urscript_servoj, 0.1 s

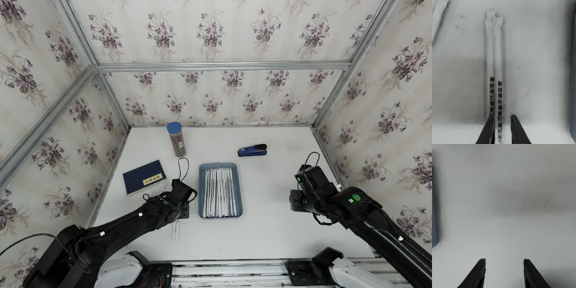R joints 26 56 51 -63 15 29, 204 -245 166, 46 -4 -89, -9 -100 0, 40. L joints -33 75 31 -28 -13 -34, 227 203 32, 39 3 -92, 5 -100 -1, 16. Camera -60 51 789, 65 -1 -76, -2 -100 0
servoj([0.4550, 0.9805, 0.8930, -1.0992, 0.2543, 0.5110]) # right
rq_move(143) # right
servoj([-0.5811, 1.3068, 0.5497, -0.4852, -0.2244, -0.5855]) # left
rq_move(209) # left

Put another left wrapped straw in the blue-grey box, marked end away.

rq_move(142) # right
servoj([-0.5820, 1.3278, 0.5337, -0.4432, -0.2317, -0.5928]) # left
